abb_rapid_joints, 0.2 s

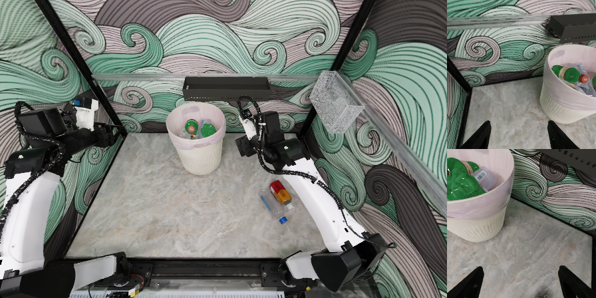R joints 22 85 92 -45 5 -10, 395 -156 327, 77 22 -60, 40 -89 20, 80. L joints 14 75 90 -41 22 10, 383 323 395, 90 -19 -40, -20 -98 1, 64. Camera -59 -63 801, 65 0 -76, 0 -100 0
T_ROB_R: MoveAbsJ [22.2,85.0,92.3,-44.9,4.8,-9.9], vmax, fine, tool0;
T_ROB_R: g_MoveTo 79.8;
T_ROB_L: MoveAbsJ [13.5,74.8,90.3,-41.0,22.0,9.6], vmax, fine, tool0;
T_ROB_L: g_MoveTo 64.3;

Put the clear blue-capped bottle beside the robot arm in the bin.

T_ROB_R: MoveAbsJ [20.2,79.2,86.2,-46.2,2.9,-11.8], vmax, fine, tool0;
T_ROB_R: g_MoveTo 79.6;
T_ROB_L: g_MoveTo 65.1;
